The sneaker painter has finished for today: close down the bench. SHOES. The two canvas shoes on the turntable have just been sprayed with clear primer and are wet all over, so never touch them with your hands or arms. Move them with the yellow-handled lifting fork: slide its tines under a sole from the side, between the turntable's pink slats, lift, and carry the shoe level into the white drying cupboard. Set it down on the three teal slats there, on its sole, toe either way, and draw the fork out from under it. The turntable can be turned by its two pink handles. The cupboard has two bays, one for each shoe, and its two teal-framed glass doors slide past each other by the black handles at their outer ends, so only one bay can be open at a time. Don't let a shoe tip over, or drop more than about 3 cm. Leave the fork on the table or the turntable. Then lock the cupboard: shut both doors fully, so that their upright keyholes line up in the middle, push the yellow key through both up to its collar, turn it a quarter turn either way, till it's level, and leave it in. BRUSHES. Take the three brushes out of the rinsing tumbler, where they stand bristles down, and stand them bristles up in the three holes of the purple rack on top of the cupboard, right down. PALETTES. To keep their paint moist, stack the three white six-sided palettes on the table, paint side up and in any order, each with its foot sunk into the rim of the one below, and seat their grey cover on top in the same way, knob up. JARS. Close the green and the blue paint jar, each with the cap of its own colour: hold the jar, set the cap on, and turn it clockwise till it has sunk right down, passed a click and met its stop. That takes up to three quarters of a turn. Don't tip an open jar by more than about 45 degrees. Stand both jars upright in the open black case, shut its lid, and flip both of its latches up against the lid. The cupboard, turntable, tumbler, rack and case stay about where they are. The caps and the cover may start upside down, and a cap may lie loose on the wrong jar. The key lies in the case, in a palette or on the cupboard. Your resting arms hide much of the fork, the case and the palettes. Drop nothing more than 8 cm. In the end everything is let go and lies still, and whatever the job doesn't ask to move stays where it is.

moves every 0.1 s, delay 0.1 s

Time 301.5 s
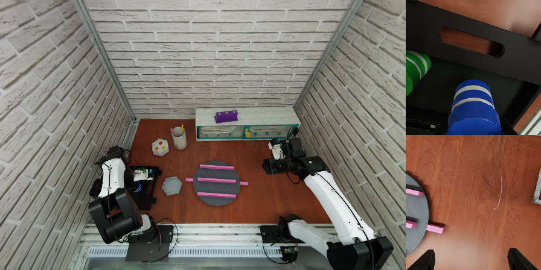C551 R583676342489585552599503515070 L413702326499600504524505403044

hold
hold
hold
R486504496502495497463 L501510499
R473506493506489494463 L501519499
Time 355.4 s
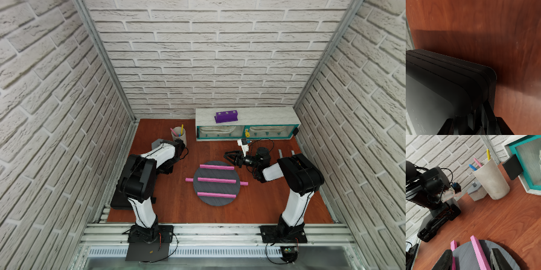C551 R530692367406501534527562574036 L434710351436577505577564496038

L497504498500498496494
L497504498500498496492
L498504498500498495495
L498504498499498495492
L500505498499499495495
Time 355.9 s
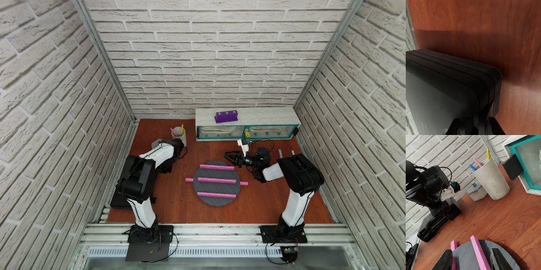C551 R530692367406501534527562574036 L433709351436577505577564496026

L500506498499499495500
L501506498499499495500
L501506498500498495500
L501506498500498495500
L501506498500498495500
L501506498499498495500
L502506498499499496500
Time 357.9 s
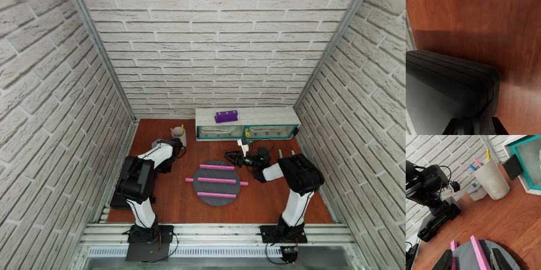C551 R530692367406501534527562574036 L433710351438579505579562497038

L502487499
L502487499
L502487500
L507478500
L511467501
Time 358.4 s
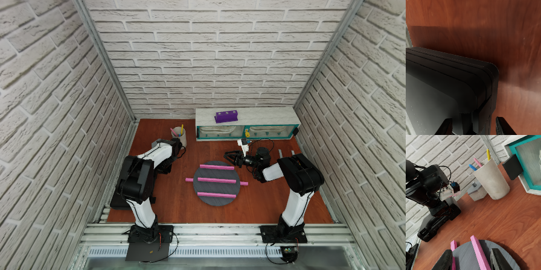C551 R530692367406501534527562574036 L433709350439579503579561496043

L513464498502500500522
L512466493502500500522
L508477477500500500512
L505485468
L503492459
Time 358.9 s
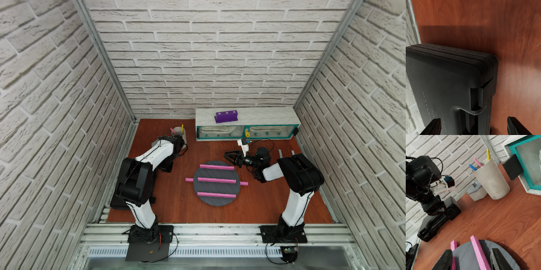C551 R530692367406501534527562574036 L436702348440580504580560497065

L501497452
L501497456
L501497457
L502498458
L501499458
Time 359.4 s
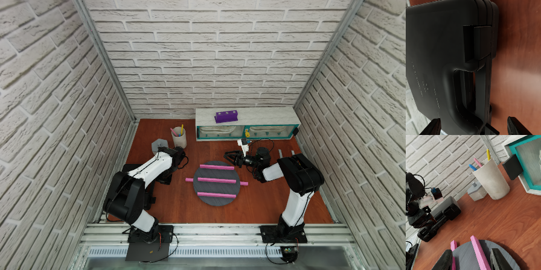C551 R530692367406501534527562574036 L437703332440580504580560496065

L500497468
L500496473
L500496476
L499497475
L498496477
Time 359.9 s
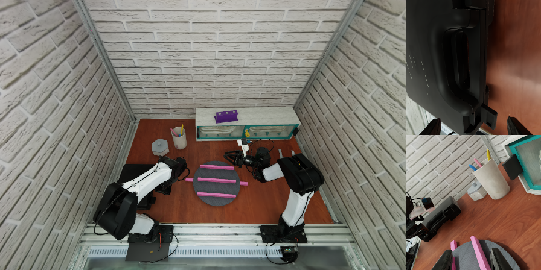C551 R530692367406501534527562574036 L438704321441580505580559496065

L498495480
L498495483
L498495484
L497495484
L497495484
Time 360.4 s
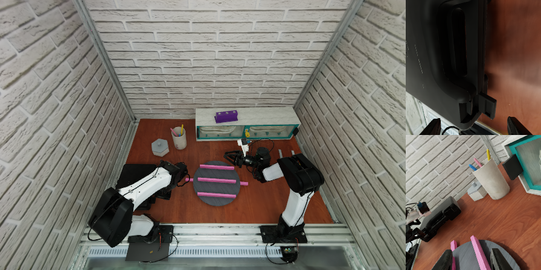C551 R530692367406501534527562574036 L438705316441581505581559497065

L497495486
L497495489
L497494492
L497494493
L497494493
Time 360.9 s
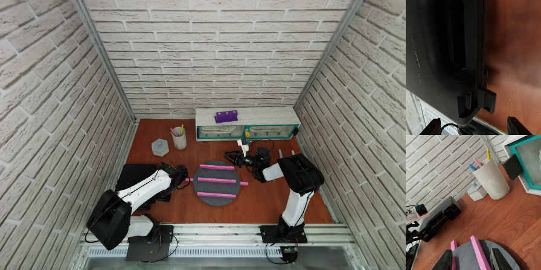C551 R530692367406501534527562574036 L438705313441581504581559498065

L497494494
L497495495
L497496496
L499498498
hold
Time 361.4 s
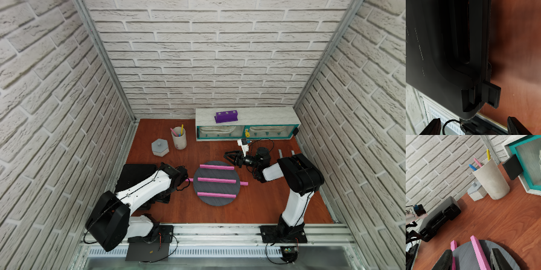C551 R530692367406501534527562574036 L438704312440580503580560497065

hold
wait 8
L496507503500499500500
L492513504
L490519504500499500500
L489522505500499501500
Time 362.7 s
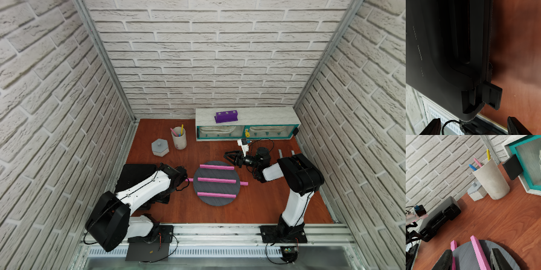C551 R530692367406501534527562574036 L436705311440580502580560498065

L494520507
L498518508
L501515507
L502514506
L501510504
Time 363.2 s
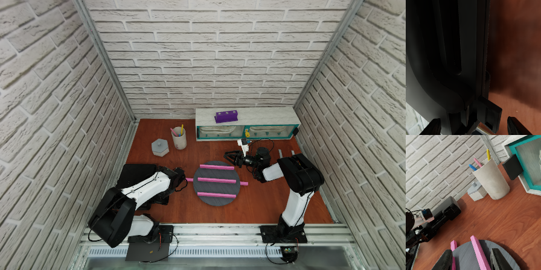C551 R530692367406501534527562574036 L435712312440580500580560498065

L501507504
L501506503
L501506503
L499505503502500499493
L498504504502500499493
L498504503502500499490
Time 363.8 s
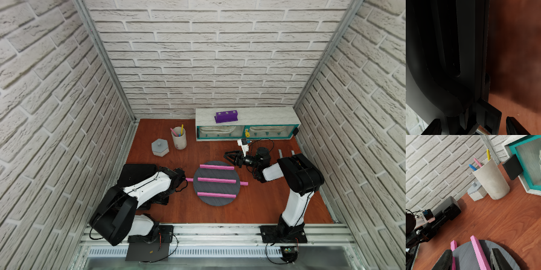C551 R530692367406501534527562574036 L434712312438578501578562498061

L499504504502500497493
L499503504502500497490
L499503503502500497492
L498503503501500497489
L498503503501500497492
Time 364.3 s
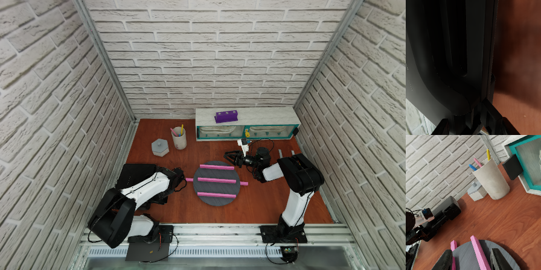C551 R530692367406501534527562574036 L433711312437578502578563498047

L498503503501500497489
L499503502501500497493
L499503502501500497491
L499504502501500497494
L499503502501499497492
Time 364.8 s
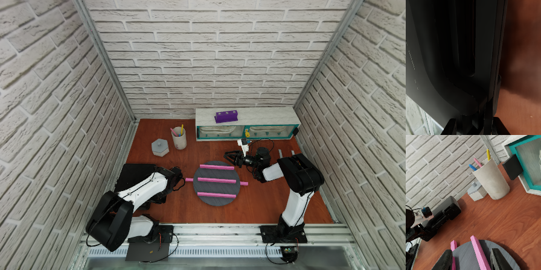C551 R530692367406501534527562574036 L431710312437578502578563498033

L500504502501499497494
L500504502501499497492
L502505502500499497495
L502506502500499497500
L502506502501499497500
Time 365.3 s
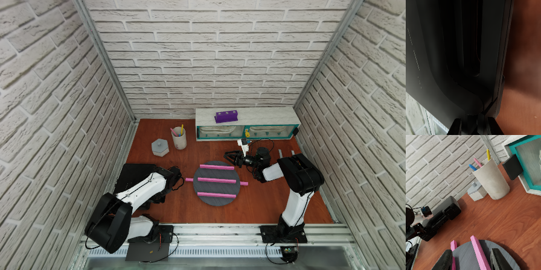C551 R530692367406501534527562574036 L430709312437578502578563498025

L502506502501499497500
L502506502500499497500
L502506502500499497500
L502505502501499497500
L503505502501499497500
L503506502501499497500
L503506502501499497500
L503506502501499497500
L503506502501499497500
L503506502501499497500
L503506502501499497500
L503506502501499497500
L503506502501499497500
L503506502501499497500
L503502502501499497519
L503498502501499497519
L503493501500499497511
L503490501
L503490501
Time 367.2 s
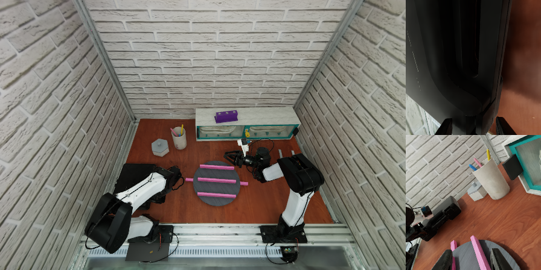C551 R530692367406501534527562574036 L431709313438578503578562498043

L502492499
L506483497
L511472498
L514468502502499498490
L514472504503499498490
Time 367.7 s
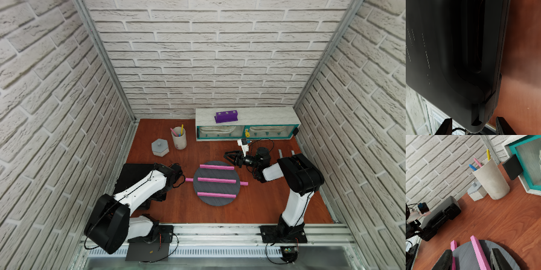C551 R530692367406501534527562574036 L433704314439579504579561499041

L513480512507499497495
L515485523512500496500
L512490520510500497500
L514491528514501497500
L517490537518502496500
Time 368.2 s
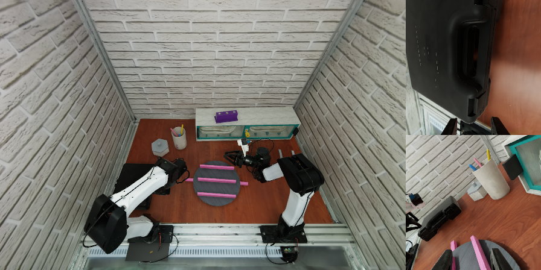C551 R530692367406501534527562574036 L439698320442581513581558504034

L516489537518502496500
L518488542521502496500
L520487545522503496500
L518488541520503496500
L520486545522503495500
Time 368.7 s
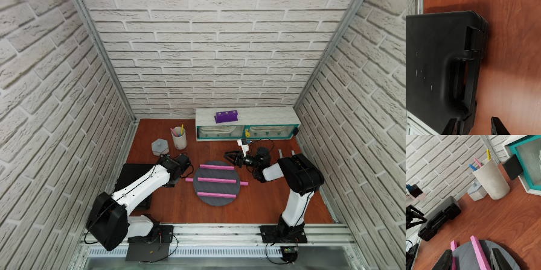C551 R530692367406501534527562574036 L445696332446579529584553512034

L521484548523503495500
L519485544521503496500
L521483546522503496500
L522482548524504495500
L520482544522503496500
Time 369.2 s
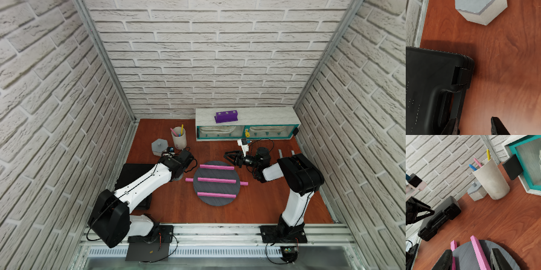C551 R530692367406501534527562574036 L450694346451574547587545520034

L522481547523503495500
L523481549524504495500
L520482544521503496500
L521481545523503495500
L521482546524503495500
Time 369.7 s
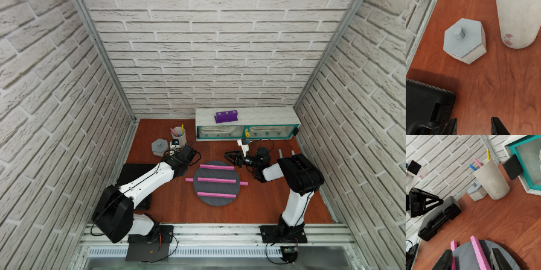C551 R530692367406501534527562574036 L458690361457564564590535526034

L518484541522503496500
L518483542522503496500
L519481542522502495500
L518480541522502495500
L513482531518501496500
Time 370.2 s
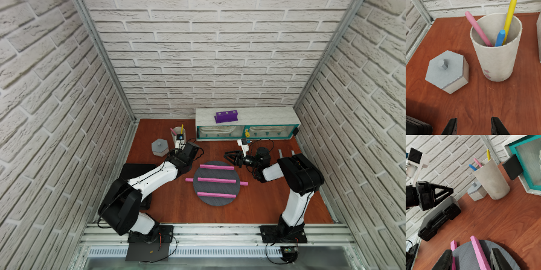C551 R530692367406501534527562574036 L465688374463551578593525528034

L510482526516501496500
L508482524515501496500
L507485523514501497500
L506487521513500497500
L504488519511500497500
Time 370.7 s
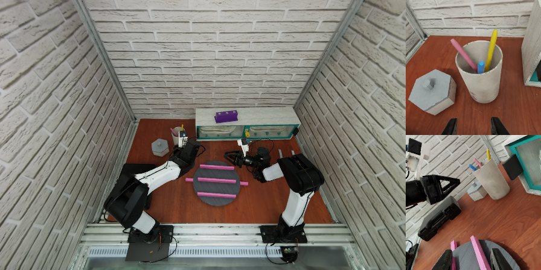C551 R530692367406501534527562574036 L470685382467541585594518528034

L503487517511500497500
L502487516510500498500
L503488516510500498500
L503489515509500498500
L501490512508499498500
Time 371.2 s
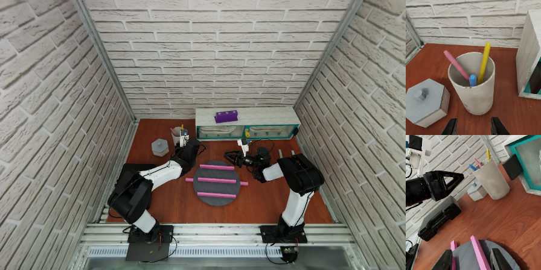C551 R530692367406501534527562574036 L472683386468535588595515528034

L499489509507499498500
L498490508506499498500
L498491507505499498500
L498492506504499499500
L498492506504499499500
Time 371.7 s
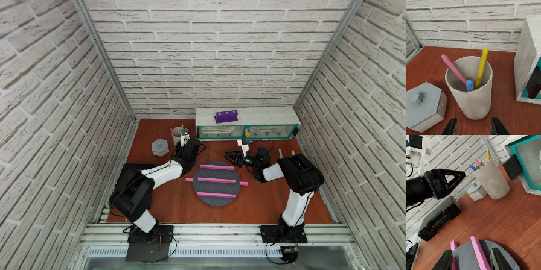C551 R530692367406501534527562574036 L472683388469533589595513528034

L499493505504499499500
L499494504503499499500
L500496503
L500498502
hold
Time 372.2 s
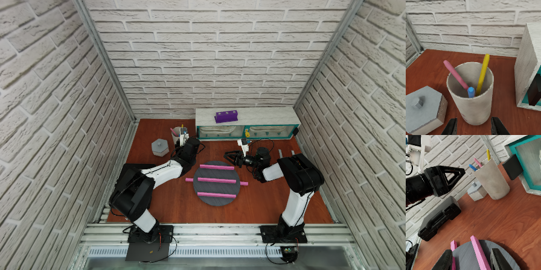C551 R530692367406501534527562574036 L472681389468531590595512530034

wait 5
L501498500
hold
hold
hold
hold
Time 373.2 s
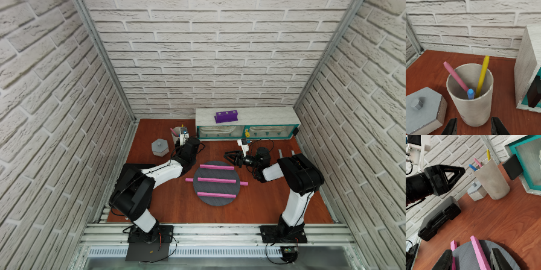C551 R530692367406501534527562574036 L472681389468530590595511530034

hold
L496502508497500499500
L492503516495500498500
L491505520494501497500
L494510517494502498500
L499514512495504499500
L502514510496504499500
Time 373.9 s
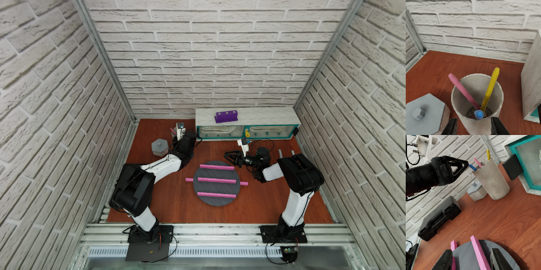C551 R530692367406501534527562574036 L467680396466533588594511533034

L502511509497504499500
L503506508499503499500
L503504508499503499500
L503505508500503499500
L502505510500503499500
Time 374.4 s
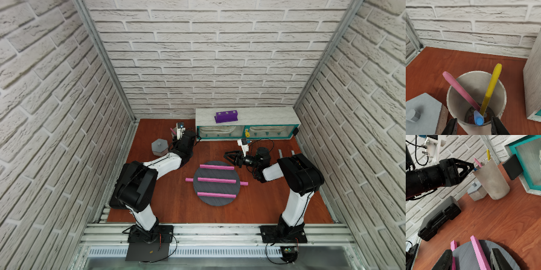C551 R530692367406501534527562574036 L467684398466536587594512532034

L502505508500503499500
L503502506501503498500
L504499505502503498500
L504498504502503498500
L504499503501502498500
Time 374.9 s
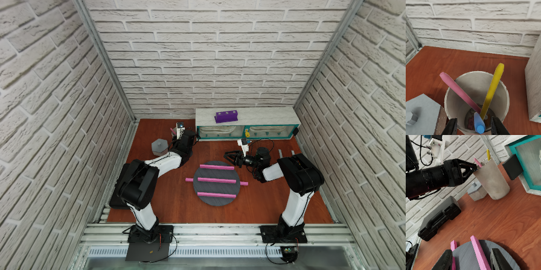C551 R530692367406501534527562574036 L466685399466537587594512531034

L504499503
L503500502
L502500502501501499466
L501500501500501500466
L501500501500501500487
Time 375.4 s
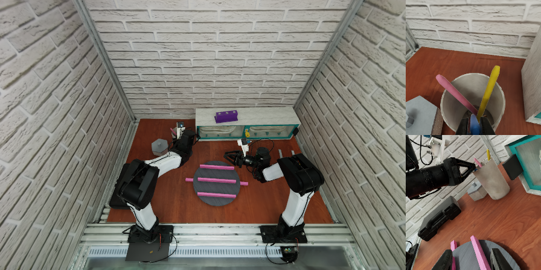C551 R530692367406501534527562574036 L467685400468536588595511530011

L500500500500500500492
L500500500500500500492
L500500500500500500492
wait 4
R502493507493503501500 L501488499
R503487513486505502500 L502476498
R505480519481506502500 L503462495
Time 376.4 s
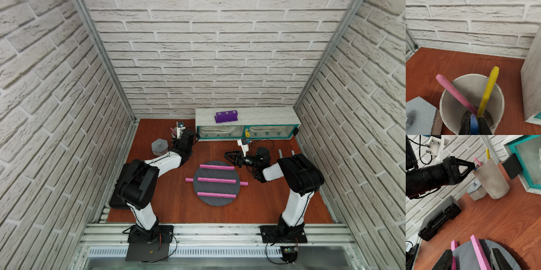C551 R530692367406502534528564572036 L467684401469536588595511529008

R506476523480508503500 L504453490
R506483519481507502500 L503456487
R506491516479507501500 L501455487
R506493516478506501500 L500457488
R506489517479507502500 L498458488498498502492
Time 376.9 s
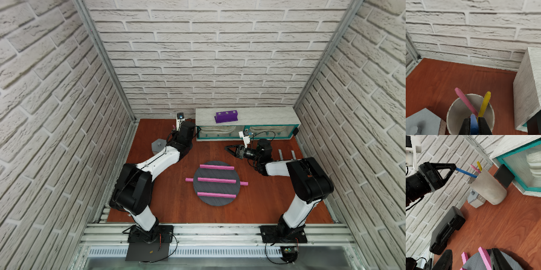C551 R531683373408506539530577556036 L469669401470535589595509529008

R507483520478508502500 L497454488
R507481521476508503500 L496452487
R506485516481507502500 L496464487
R507486516479507502500 L498473485499499499492
R507486516476507502500 L501480484499500498492
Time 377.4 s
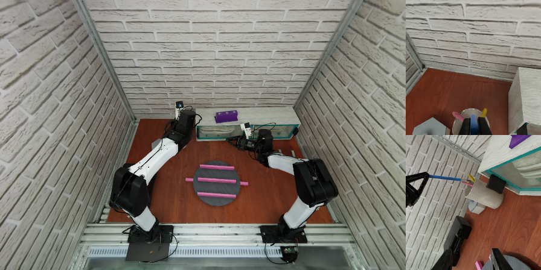C551 R533677380411513544531588535036 L469652402470534589595509529008

R508480521474509502500 L510483483502502492492
R509476522473509503500 L518482483506504487492
R509480520471509503500 L526484482509505482492
R509484519470509503500 L530487483511506478492
R508489519468509502500 L532491485512507476492
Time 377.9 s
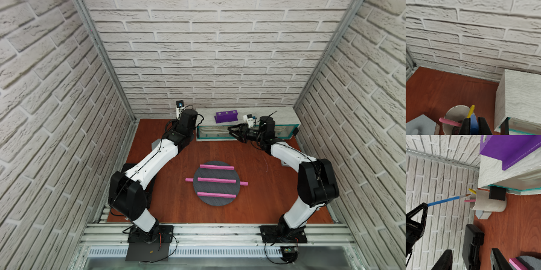C551 R535665388415522548529595509036 L475648398477534591597497525008

R508495520467509502500 L532492488513507475492
R508499520465509502500 L532490491514507475492
R509500518465510502500 L533487492515507474492
R509499517466509502500 L533486494516507473492
R509498515466509502500 L533486495517507473492
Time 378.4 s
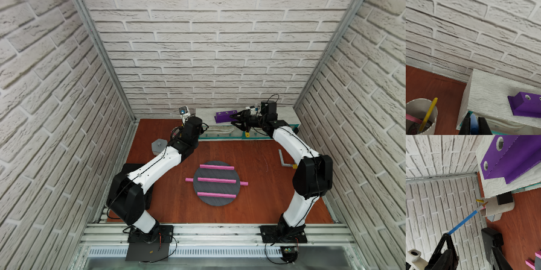C551 R537654397418533548524594477036 L489649396493526596594470515008

R508501512470508502500 L532488498517507473492
R507505508473507501500 L533491500516507473492
R505512502479505500500 L534497503516507474492
R503515499484503500500 L535501503515507475492
R503516498489502499500 L534502503515508475492
